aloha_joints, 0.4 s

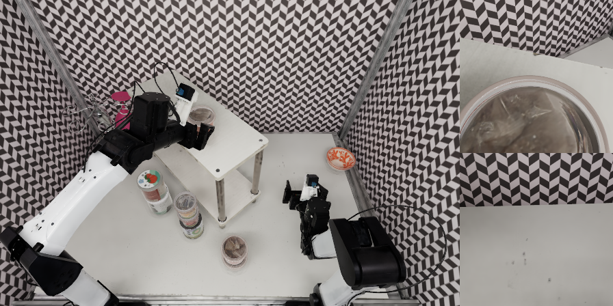R joints 4 91 14 68 5 2, 377 -297 127, 98 -3 -18, -4 -100 0, 90. L joints -33 93 106 -38 -1 0, 407 44 396, 76 -48 -44, -53 -85 0, 89. Camera -107 -48 883, 64 0 -77, 0 -100 -1
[-0.582, 1.624, 1.843, -0.656, -0.024, 0.003, 0.99, 0.063, 1.588, 0.246, 1.178, 0.093, 0.027, 1.00]

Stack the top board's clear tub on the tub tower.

[-0.577, 1.669, 1.870, -0.617, -0.018, 0.003, 1.00, 0.063, 1.588, 0.246, 1.178, 0.093, 0.027, 1.00]
